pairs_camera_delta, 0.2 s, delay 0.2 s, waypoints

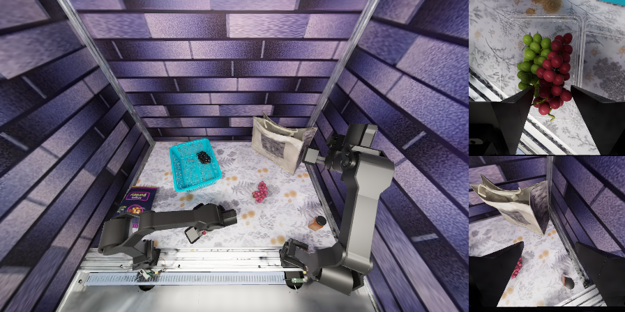R 343 18 540, 25 -3 97, 93 28 -23, 86. L -136 322 682, -25 41 87, 78 -45 44, 59. Camera 795, 0 -64 -77

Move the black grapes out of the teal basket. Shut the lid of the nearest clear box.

R: position x=-71 y=+58 z=+30 rotation rx=-2.9 ry=-5.2 rz=-21.5 | L: position x=+1 y=-51 z=-24 rotation rx=-0.5 ry=-1.5 rz=-7.0 grip=-1
